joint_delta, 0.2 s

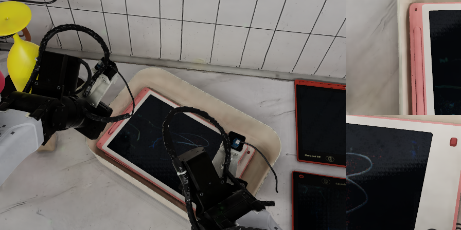R joints 38 126 88 -20 24 48, 452 -29 29, 63 -2 -78, -23 -96 -16, 70. L joints -6 126 101 -32 11 17, 545 220 76, 51 -25 -82, -46 -89 -1, 3. Camera 160 24 766, 50 6 -86, 13 -99 1

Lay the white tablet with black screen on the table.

R514507538509497574499 L494501500497510504497
